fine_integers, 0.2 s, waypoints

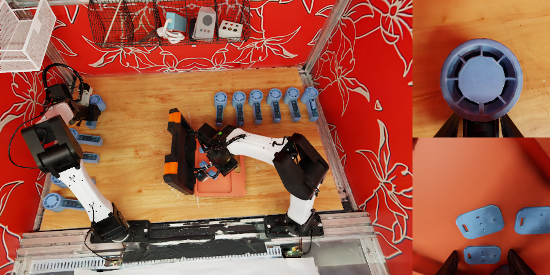R 223 -59 23, 1 1 -100, 79 61 1, 54. L 488 481 32, 55 -6 -84, -11 -99 0, 48. Camera -103 5 888, 47 -1 -88, -3 -100 0
22329,-5938,2321,13883,28158,121,5432,48769,48068,3237,29773,-1729,8927,4755

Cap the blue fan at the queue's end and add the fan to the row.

22301,-6054,2120,13973,28078,-9,3200,48769,48068,3237,29770,-1726,8916,532
